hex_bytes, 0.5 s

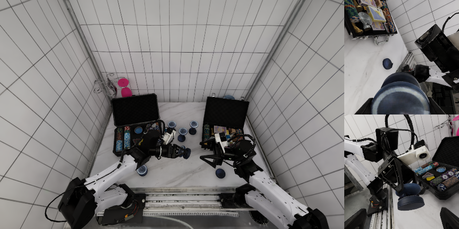R 151 631 298, -99 1 16, 15 34 93, 92. L 50 672 312, 93 35 11, 36 -84 -41, 61. Camera 892, 0 77 64, 100 0 0

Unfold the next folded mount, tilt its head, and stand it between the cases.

80080080080080080000984B8AB83B6488F671CC94
